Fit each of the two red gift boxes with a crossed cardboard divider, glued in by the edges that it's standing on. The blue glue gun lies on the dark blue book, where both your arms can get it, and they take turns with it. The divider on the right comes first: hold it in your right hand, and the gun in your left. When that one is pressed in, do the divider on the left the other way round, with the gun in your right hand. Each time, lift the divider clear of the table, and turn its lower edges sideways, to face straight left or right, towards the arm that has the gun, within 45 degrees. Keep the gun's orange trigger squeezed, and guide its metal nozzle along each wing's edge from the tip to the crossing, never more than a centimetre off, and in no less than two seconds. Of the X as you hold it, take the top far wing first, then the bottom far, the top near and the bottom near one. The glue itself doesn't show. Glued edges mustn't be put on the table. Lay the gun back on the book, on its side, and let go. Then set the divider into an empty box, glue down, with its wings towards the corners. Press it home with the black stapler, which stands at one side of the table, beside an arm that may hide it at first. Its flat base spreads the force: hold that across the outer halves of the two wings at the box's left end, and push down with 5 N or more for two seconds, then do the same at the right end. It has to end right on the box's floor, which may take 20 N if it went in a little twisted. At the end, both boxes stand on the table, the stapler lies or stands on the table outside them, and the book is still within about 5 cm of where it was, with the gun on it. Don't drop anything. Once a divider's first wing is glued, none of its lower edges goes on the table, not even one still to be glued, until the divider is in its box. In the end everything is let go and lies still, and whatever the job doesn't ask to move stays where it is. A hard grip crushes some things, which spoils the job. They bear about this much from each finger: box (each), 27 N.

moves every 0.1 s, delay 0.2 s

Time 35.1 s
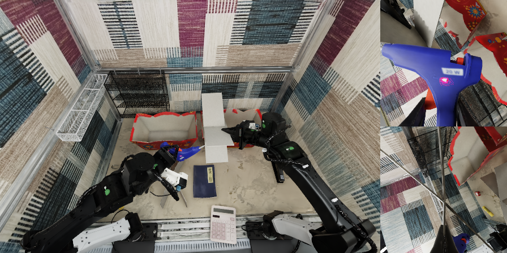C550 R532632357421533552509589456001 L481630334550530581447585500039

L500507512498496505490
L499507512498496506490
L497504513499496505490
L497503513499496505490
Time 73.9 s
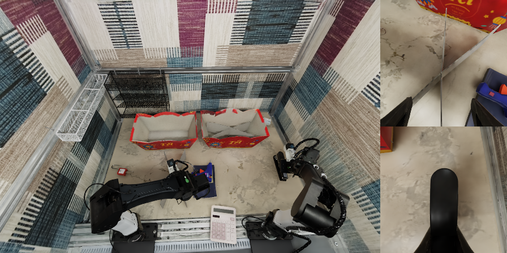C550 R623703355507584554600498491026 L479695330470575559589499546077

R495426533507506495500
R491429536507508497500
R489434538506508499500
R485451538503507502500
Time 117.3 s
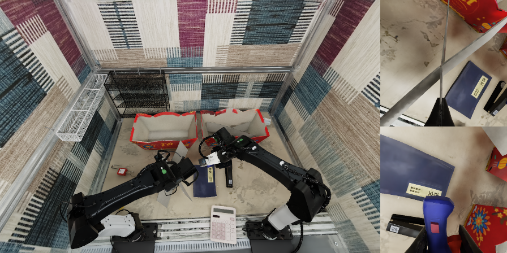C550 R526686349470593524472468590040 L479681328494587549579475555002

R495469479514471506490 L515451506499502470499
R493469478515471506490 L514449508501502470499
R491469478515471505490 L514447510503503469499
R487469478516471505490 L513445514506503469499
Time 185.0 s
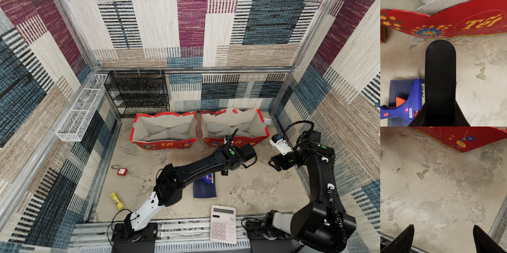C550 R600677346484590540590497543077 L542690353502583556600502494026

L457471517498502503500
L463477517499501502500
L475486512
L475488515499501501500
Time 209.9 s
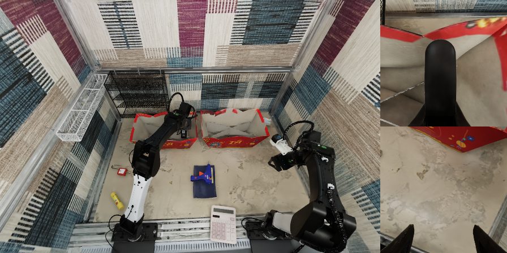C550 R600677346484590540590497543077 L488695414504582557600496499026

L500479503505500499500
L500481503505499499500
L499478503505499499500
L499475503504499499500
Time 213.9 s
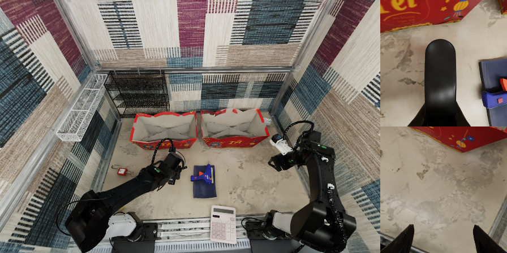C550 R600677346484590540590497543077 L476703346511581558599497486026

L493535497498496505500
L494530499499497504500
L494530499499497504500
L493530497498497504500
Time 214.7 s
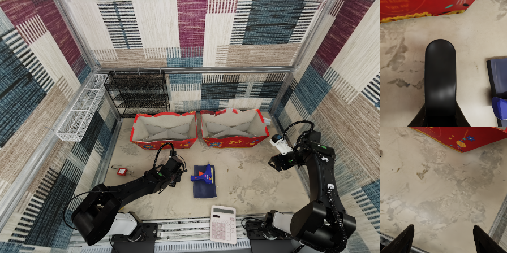C550 R600677346484590540590497543077 L476712346510580559599497487026

L491525495497497505500
L492522495498497505500
L491521495498497505500
L491522494497497505500
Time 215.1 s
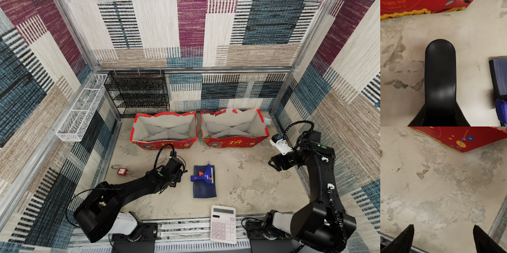C550 R600677346484590540590497543077 L476714347510580559599497487026

L490522494497497505500
L491519494497498505500
L494511496498498503500
L498503500
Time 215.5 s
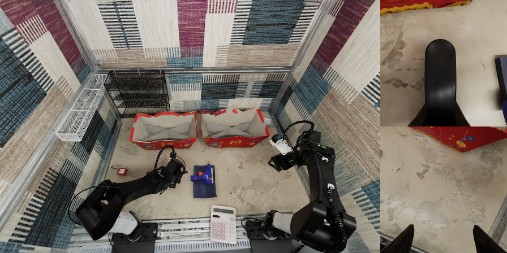C550 R600677346484590540590497543077 L475717346507581558599499489026

hold
hold
hold
L500501499500500500529
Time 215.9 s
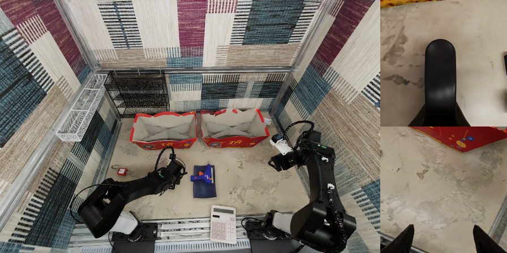C550 R600677346484590540590497543077 L474719345505582557600500490026

L500500499500500500529
L500501498499501501517
L499503496
L498503496
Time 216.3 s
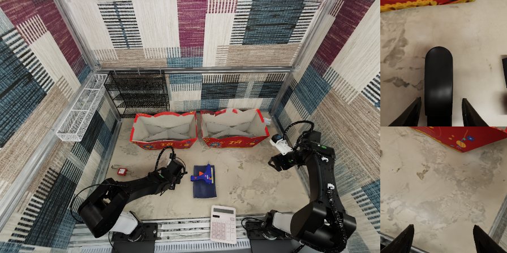C550 R600677346484590540590497543077 L474718346506581559600500491054

L498503496
L498503496
L499503497
L499502497
L500501498
hold
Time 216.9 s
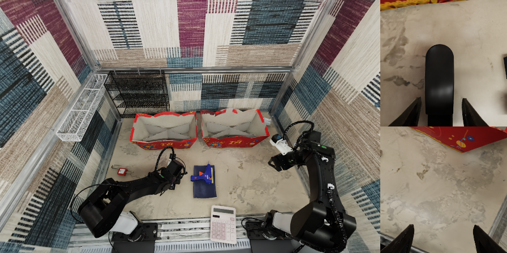C550 R600677346484590540590497543077 L474718346505581558600501491054

hold
hold
L502499501
L502499501
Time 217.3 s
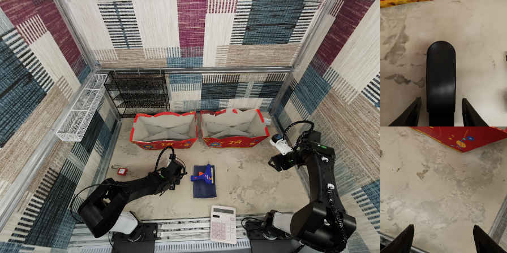C550 R600677346484590540590497543077 L474719345505582557600501490054

L502499501
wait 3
L501495500
L501491499
L499480494
L499470491
L497456487
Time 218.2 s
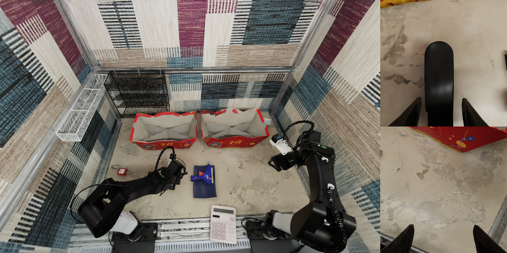C550 R600677346484590540590497543077 L474719345505582557599501490054

L495451485
L492456483499497501500
L489463482498496502500
L487477484497496503500
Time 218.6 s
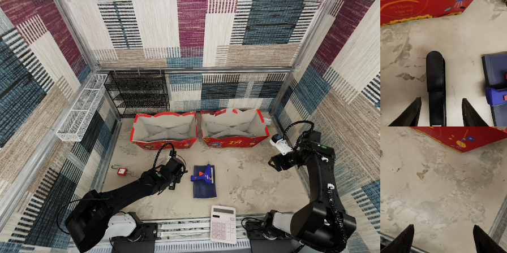C550 R600677346484590540590497543077 L476704343509580559599499486054

L486485487497496504500
L487493492498496503500
L490495496500496502500
L492496499501496501500
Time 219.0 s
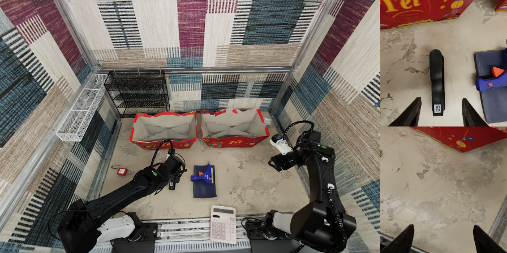C550 R600677346484590540590497543077 L475696339509582556599499486054

L494495500502496501500
L495495501503496500500
L495494502503496500500
L496494503503497500500
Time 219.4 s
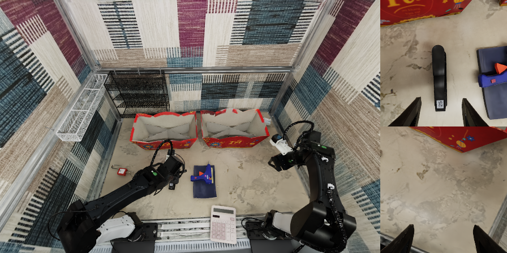C550 R600677346484590540590497543077 L474696337507583555599500487054

L497497502
L498498501
hold
hold
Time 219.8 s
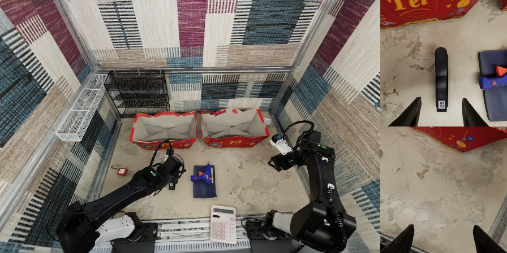C550 R600677346484590540590497543077 L473695338506582557599501489054

hold
hold
hold
hold
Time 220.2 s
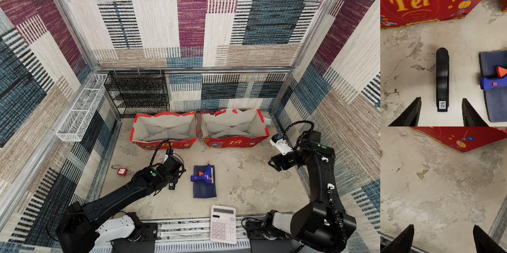C550 R600677346484590540590497543077 L473695338505582557599501490054

hold
hold
hold
hold
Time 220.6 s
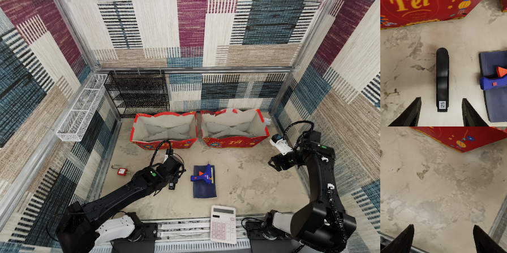C550 R600677346484590540590497543077 L473695338505582557599501490054

hold
hold
hold
hold
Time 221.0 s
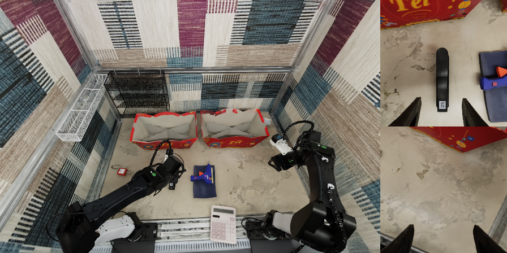C550 R600677346484590540590497543077 L473695338505582557599501490054

hold
hold
hold
hold
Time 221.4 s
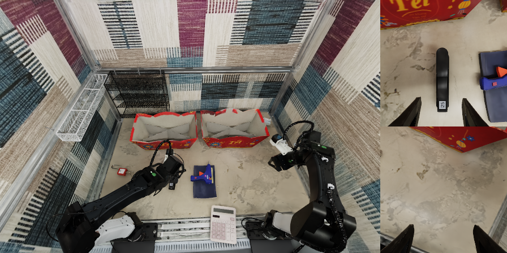C550 R600677346484590540590497543077 L473695338505582557599501490054

done
